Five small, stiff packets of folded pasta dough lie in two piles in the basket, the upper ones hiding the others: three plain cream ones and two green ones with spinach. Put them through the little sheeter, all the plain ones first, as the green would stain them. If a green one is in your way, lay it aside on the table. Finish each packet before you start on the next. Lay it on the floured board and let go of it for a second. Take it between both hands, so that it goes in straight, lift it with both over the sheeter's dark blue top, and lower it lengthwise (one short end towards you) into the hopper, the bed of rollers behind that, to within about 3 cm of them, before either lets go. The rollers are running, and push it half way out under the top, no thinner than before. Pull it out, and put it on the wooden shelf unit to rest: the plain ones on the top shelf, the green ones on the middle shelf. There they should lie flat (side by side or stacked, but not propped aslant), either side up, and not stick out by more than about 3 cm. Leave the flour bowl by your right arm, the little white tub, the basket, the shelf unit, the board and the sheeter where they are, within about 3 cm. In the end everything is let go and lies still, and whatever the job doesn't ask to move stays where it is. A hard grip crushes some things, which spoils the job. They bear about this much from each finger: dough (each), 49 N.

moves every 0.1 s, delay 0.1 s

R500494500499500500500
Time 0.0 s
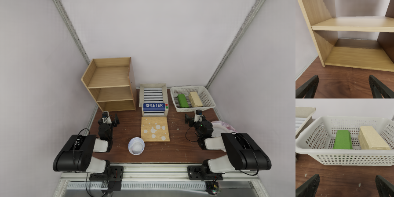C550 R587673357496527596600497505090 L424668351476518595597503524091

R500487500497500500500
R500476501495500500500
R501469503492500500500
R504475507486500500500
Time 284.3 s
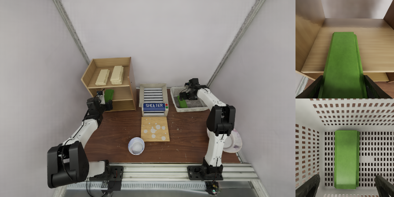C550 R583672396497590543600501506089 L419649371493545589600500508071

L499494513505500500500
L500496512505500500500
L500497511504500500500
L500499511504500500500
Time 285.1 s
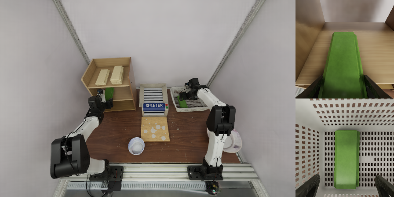C550 R583672396497590543600501506089 L418649376493542591600500508071

L501500503
L501500503
L501500502
hold
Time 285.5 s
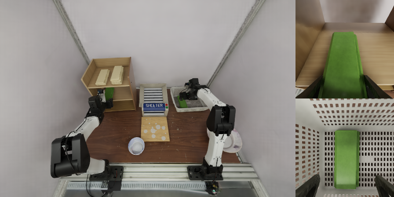C550 R583672396497590543600501506089 L418649377493541591600500508071

hold
hold
hold
hold
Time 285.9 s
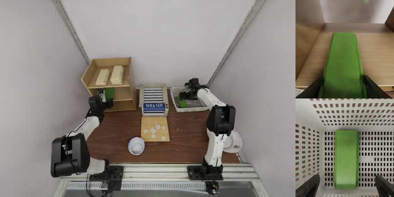C550 R583672396497590543600501506089 L418649377493541591600500508071

hold
hold
hold
hold
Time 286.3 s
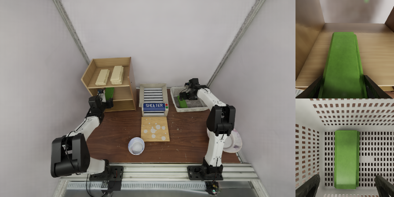C550 R583672396497590543600501506089 L418649377493541591600500508071

hold
hold
hold
hold
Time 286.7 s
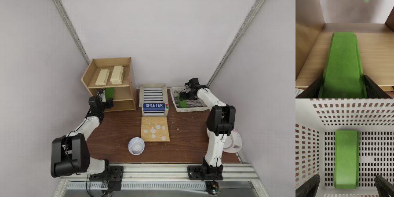C550 R583672396497590543600501506089 L418649377493541591600500508071

hold
hold
hold
hold
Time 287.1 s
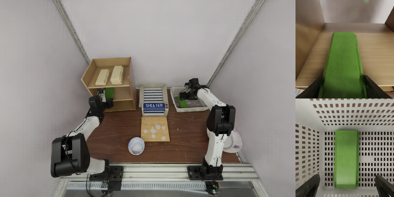C550 R583672396497590543600501506089 L418649377493541591600500508071

hold
hold
hold
hold
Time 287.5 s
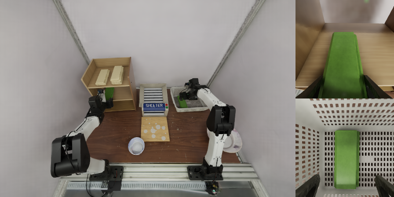C550 R583672396497590543600501506089 L418649377493541591600500508071

hold
hold
hold
hold
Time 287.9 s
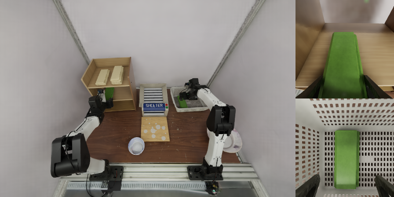C550 R583672396497590543600501506089 L418649377493541591600500508071

hold
hold
hold
hold
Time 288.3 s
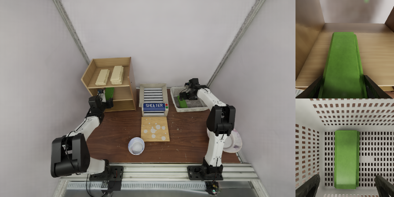C550 R583672396497590543600501506089 L418649377493541591600500508071

hold
hold
hold
hold
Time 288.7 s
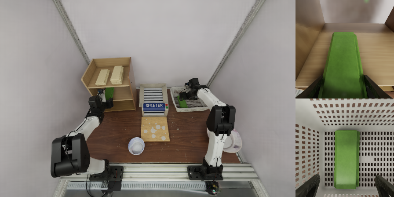C550 R583672396497590543600501506089 L418649377493541591600500508071

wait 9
L500501500500500500518
L500501500500500500518
L500503499499500500512
L501510496495500499500
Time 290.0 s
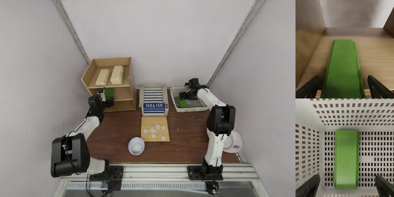C550 R583672396497590543600501506089 L418646378492536593600500508087

L501512495495500499500
L501512495495500499500
L501511496495500499500
L501510496496500499500
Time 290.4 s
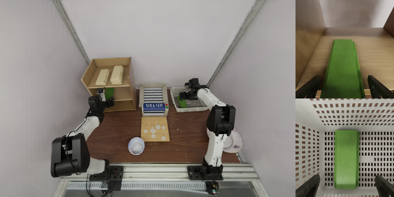C550 R583672396497590543600501506089 L418647377492538592600500508087

L500507494
L500504492
L501502487
L501499482501500500500
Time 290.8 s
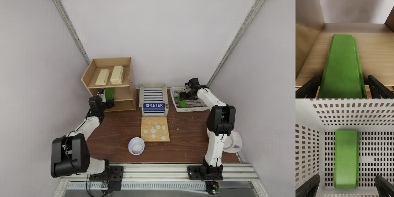C550 R583672396497590543600501506089 L419650376493541591600500508087

L501495476503500501500
L501495473504500501500
L501494473505500501500
L500494476505500501500
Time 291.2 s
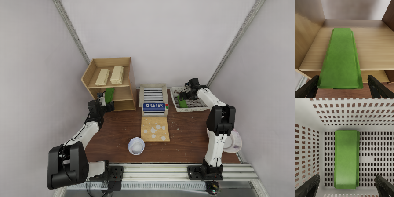C550 R583672396497590543600501506089 L420650367493541591600500508087

L499492482505500501500
L499492486505500501500
L499493493504501500494
L499494497504501500494
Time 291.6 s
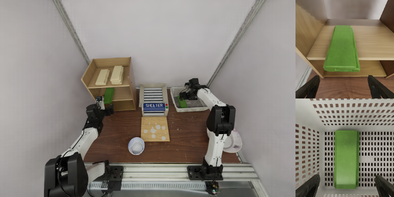C550 R583672396497590543600501506089 L420650361492539592600500509085

L499494500503501500489
L499495500503501501489
L499495500503501501489
L499495500503501501489
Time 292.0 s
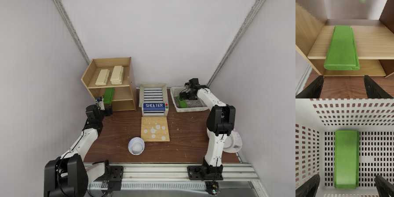C550 R583672396497590543600501506089 L420649361492539592600500509070

L499495500503500501489
L499495501502500501489
L499497501502500500489
L499498500501500500489
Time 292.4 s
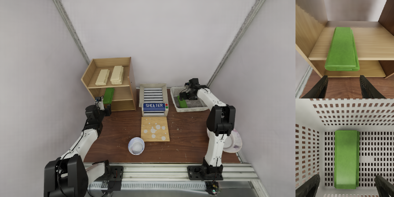C550 R583672396497590543600501506089 L420648361492536593600500508054

L499500500500500500489
L500501500499500500492
hold
hold
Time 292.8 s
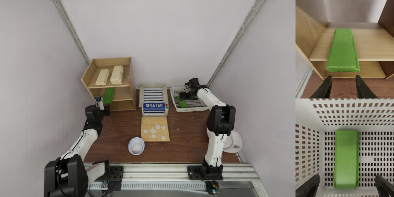C550 R583672396497590543600501506089 L420648361492536593600500508043

hold
hold
L500501503
L500501506
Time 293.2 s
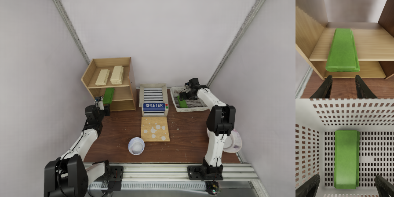C550 R583672396497590543600501506089 L420648361492536593600500508043

L499501513
L498500520
L498498528
L497496532
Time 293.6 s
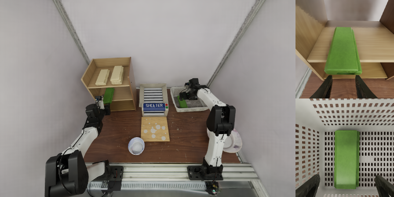C550 R583672396497590543600501506089 L419649364492538592600500508043

L497494532
L498493531503500501500
R500504502 L499493525503499501500
R500509503 L499494520503499500500
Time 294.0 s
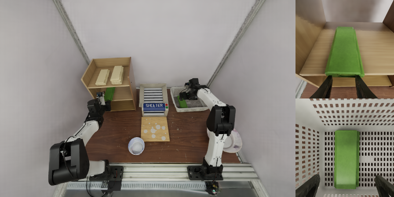C550 R583672396497590543600501506089 L418650373493539592600500508043

R500517507 L500494514
R500526511 L500494510
R500538514 L500493504
R500550515 L501492500
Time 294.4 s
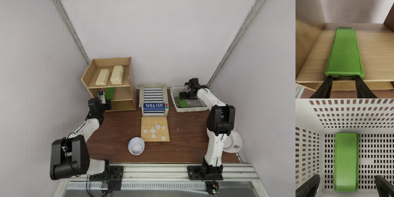C550 R582674398497589545600501506089 L418650375493539592600500507043

R501553512 L502491492
R501552509 L502489485
R501543506 L503488477
R501536505 L503492474
